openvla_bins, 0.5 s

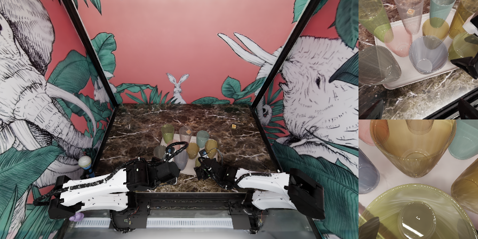R 134 268 846, -31 1 95, 89 -35 29, 89. L -49 222 696, 28 1 96, 90 35 -27, 90. Camera 882, 1 -63 -77

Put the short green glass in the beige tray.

140 127 93 128 128 129 255 128 128 128 128 128 128 255
